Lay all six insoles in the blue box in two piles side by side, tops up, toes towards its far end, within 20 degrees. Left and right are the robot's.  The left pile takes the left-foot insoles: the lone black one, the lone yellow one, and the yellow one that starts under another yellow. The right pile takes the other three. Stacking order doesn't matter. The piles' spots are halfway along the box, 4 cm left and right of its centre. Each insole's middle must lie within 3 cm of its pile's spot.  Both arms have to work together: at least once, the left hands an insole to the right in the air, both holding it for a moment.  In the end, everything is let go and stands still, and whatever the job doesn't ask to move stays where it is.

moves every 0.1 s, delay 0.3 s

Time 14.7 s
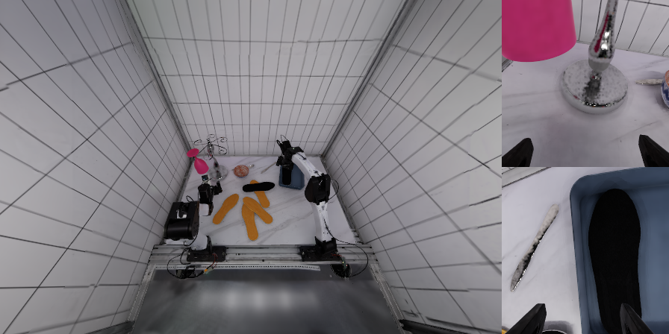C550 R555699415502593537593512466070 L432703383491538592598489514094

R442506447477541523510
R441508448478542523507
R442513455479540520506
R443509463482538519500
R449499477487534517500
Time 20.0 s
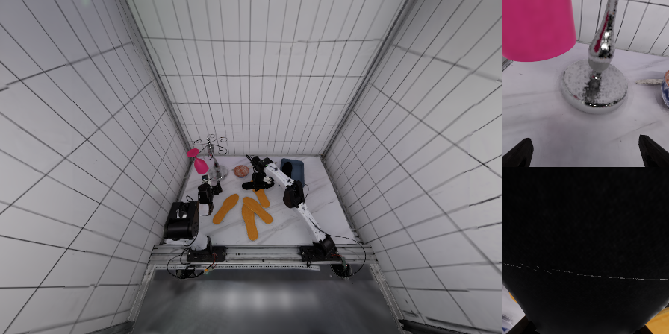C550 R505718386474596497518502402067 L432703383491538592598489514094

R515453507507500505490
R507456510509499506490
R502464509508499505490
R502470507506499504490
R502471507506500504490
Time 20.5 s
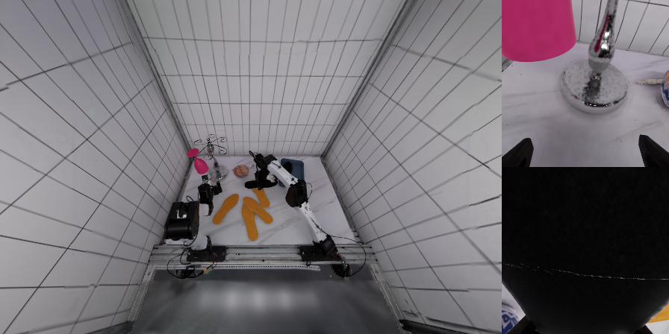C550 R511712385475597495518499402067 L432703383491538592598489514094

R503473506506500504490
R504480503504500503490
R503481504504500503490
R500485506504500503490
R499494504
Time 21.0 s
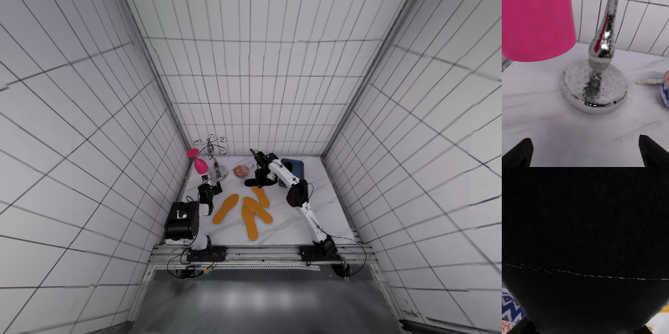C550 R511709385473596497519502402067 L432703383491538592598489514094

R498499502
hold
hold
R508493503503496499490
R517486505506492498490
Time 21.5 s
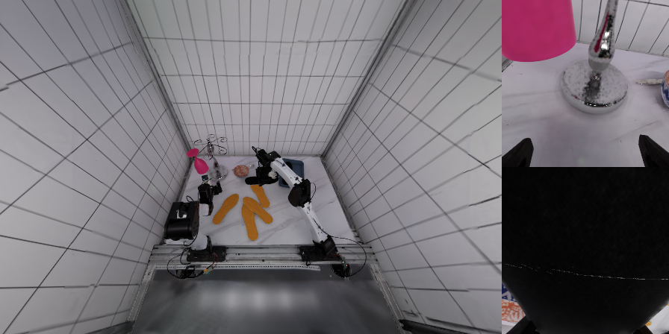C550 R511704386471596500519506402067 L432703383491538592598489514094

R537475511511484496490
R554466516514478494490
R573469522515470489490
R584478523514465484490
R590492521513460479490
R592510517511457473490
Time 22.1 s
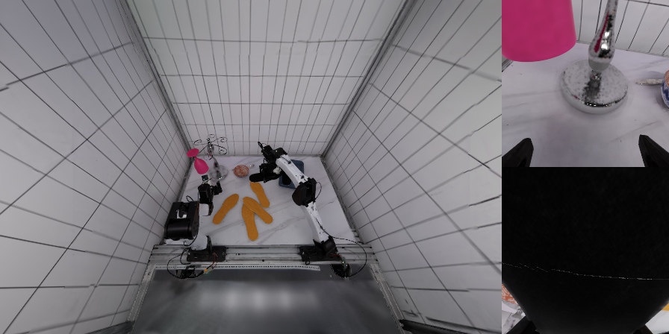C550 R521696391470595506533516407067 L432703383491538592598489514094

R592520515506455469490
R590510520508454470490
R585499526510454473490
R582507523507456473490
R564524517501463478490
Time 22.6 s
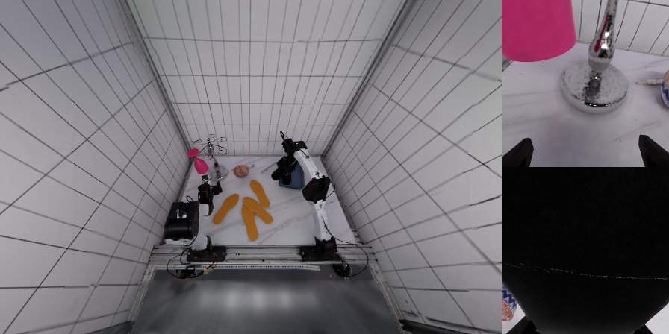C550 R556691400487598513572519433067 L432703383491538592598489514094

R546538514497470483490
R524540511496480489490
R509540509496487494490
R502545507495493496490
R501552504493496497490
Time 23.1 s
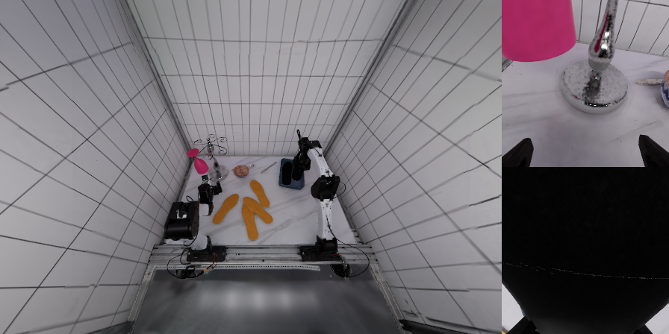C550 R584695407503599516595502470067 L432703383491538592598489514094

R501557503492498497490
R501560502491499497490
R501555501492500497490
R501549500492500498490
R501537499494500498514
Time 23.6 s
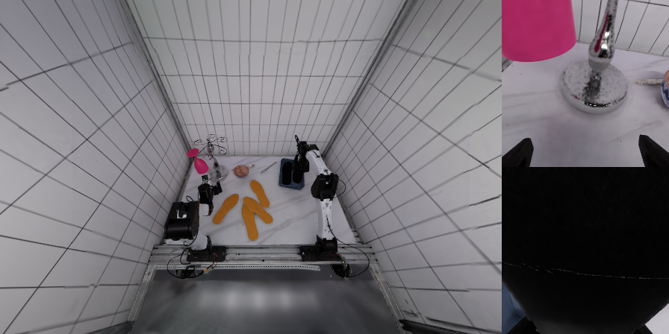C550 R585706408504599513598499479067 L432703383491538592598489514094

R501529499495500498511
R501523499496500498510
R501522498496500498500
R502522498496500498500
R502522498496500498500
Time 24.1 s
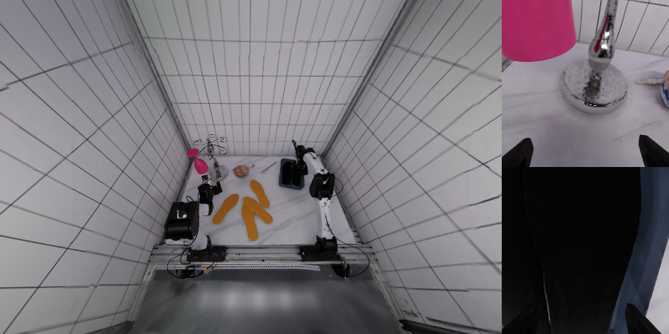C550 R585714408504600509598498479077 L432703383491538592598489514094

R501520497496500498500
R501515497496500498500
R501507497
hold
R499496500
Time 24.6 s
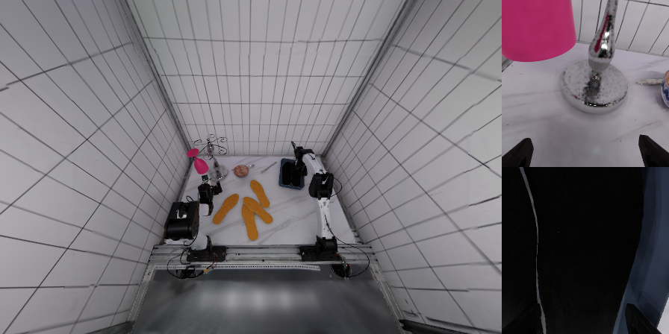C550 R585719408505600507598497479077 L432703383491538592598489514094

R499495501
R499495501
R498495501
R499496501
R499496500
R499496500
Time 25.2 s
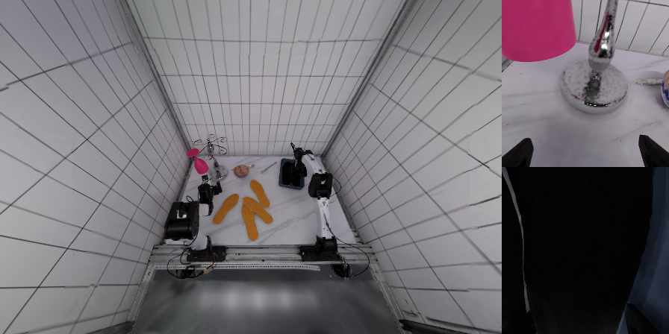C550 R586721408506600505598495479077 L432703383491538592598489514094

R499498500
R499498500
R499498500
hold
hold
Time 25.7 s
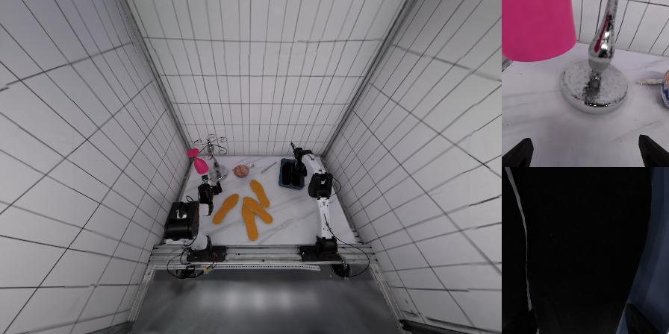C550 R585720408506600506598495479077 L432703383491538592598489514094

R499490499504500499500 L504501490497504500500
R499480499508500499500 L508501480493509501500
R498464500514499497500 L516502459486517502500
R498446507522499497500 L521503444481525504500
R498442513524499497500 L528513427474532506500
R499448514523500497500 L535526415467537508500
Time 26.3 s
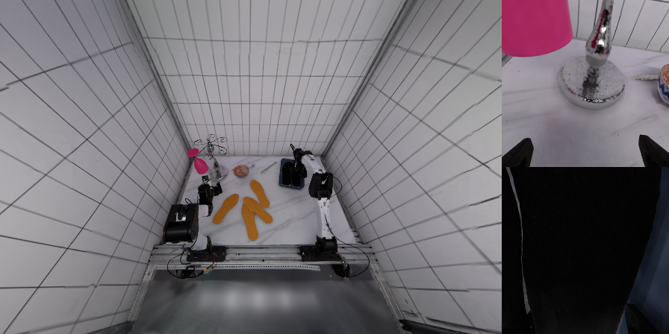C550 R585720405507600504598494480077 L433702380494541591599489511094

R491467509518498498500 L538542411463538510500
R482484499512496498500 L538548411463537510500
R464493488509492500500 L532545423469531510500
R450493483508489501500 L526536434475527509500
R438490477509486502507 L519527451483521507500
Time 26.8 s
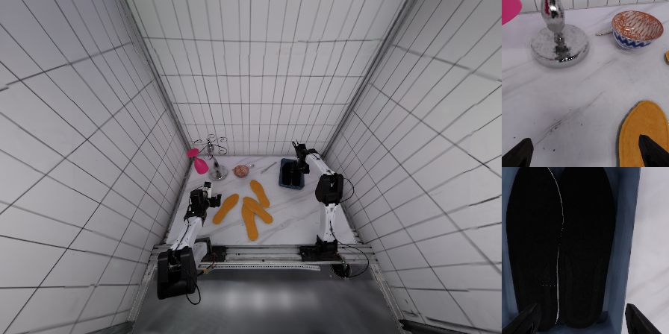C550 R583703405510596525598495482077 L440701357517561577598499479094

R431488475510484503507 L516522461486517505500
R428489473510484504508 L511516473491511502500
R428491472510484505500 L508511481493507501500
R429495472509484505505 L506508486496505500500
R429499471508485506500 L505506490497504499500
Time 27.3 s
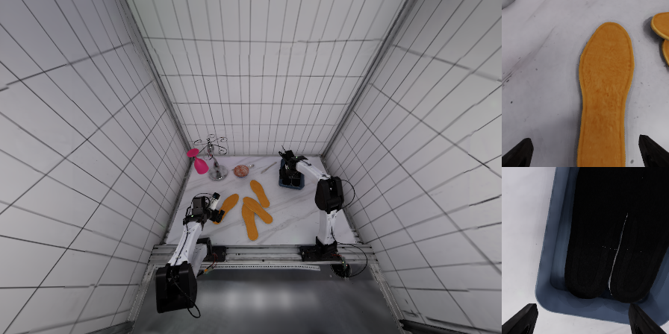C550 R560704393504596529600495502084 L447711339527579555589501455094

R434506475508486506500 L505505491497503499500
R440513477507488506500 L505505492497503499500
R452516484506491506500 L504504493498502499500
R460518490506493506500 L504502495
R471517496505496505500 L502501497
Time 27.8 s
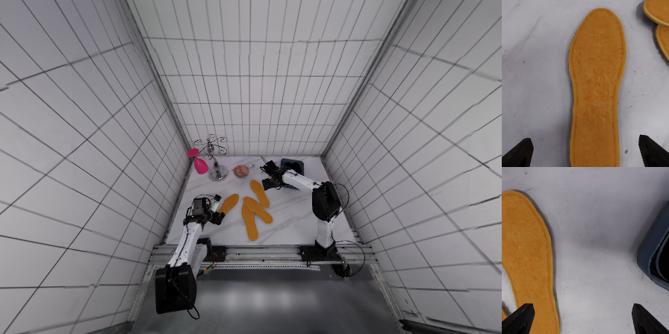C550 R530706377493594533596497528089 L448713336527581551588501452094

R478519499504498504500 L502500500
R487516502503500503500 L501500500
R493513504
R497510504
R498509504
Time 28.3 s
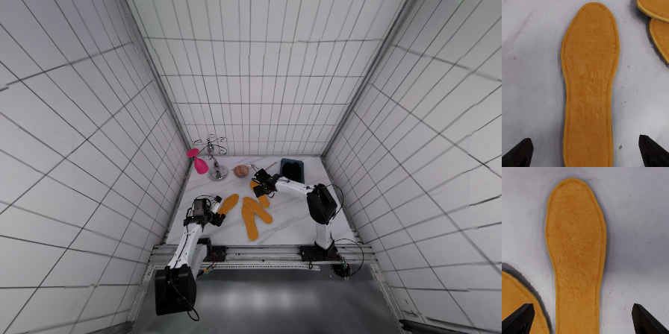C550 R517710371486592536592500538089 L449713334529582550587500450094

R499509504
R500509503
R500508502
R500506502
R500502502
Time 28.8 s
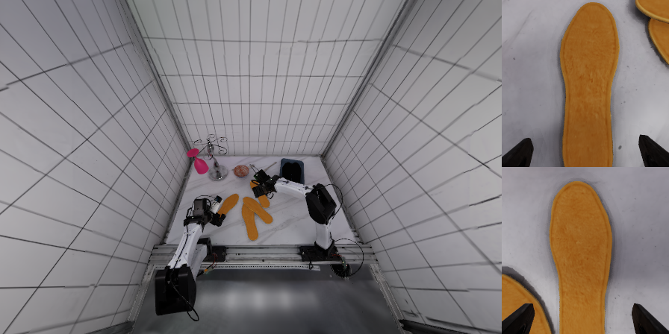C550 R516712372484591537593500538089 L449713334529582550587500450094

hold
hold
hold
hold
R500508499 L500507501
